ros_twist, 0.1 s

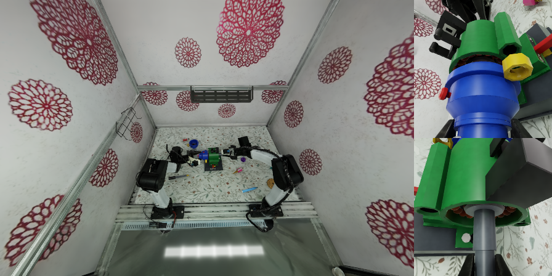R 357 -73 106, 24 77 -59, 91 4 42, 18. L 344 111 108, 37 -90 -24, -57 -1 -82, 52. Camera -137 65 878, 65 -1 -76, -2 -100 0

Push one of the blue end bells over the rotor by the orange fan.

right_twist: {linear: {x: 0.000, y: 0.000, z: 0.000}, angular: {x: 0.00, y: 0.00, z: 0.00}}
right_gripper: {position: 0.000}
left_twist: {linear: {x: 0.007, y: -0.022, z: 0.003}, angular: {x: -0.02, y: 0.03, z: -0.02}}
left_gripper: {position: 0.010}
